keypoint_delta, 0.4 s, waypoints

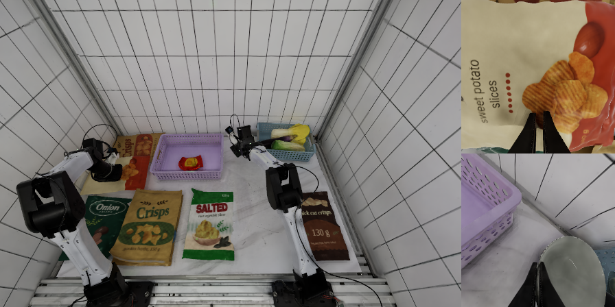R 31 748 695, -24 66 71, 78 -31 55, 6. L -523 741 483, -4 96 27, 99 1 11, 6. Camera 801, 0 76 65, 100 0 0

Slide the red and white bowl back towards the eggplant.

R500500500504498503497501498 L500500500495499499504499500
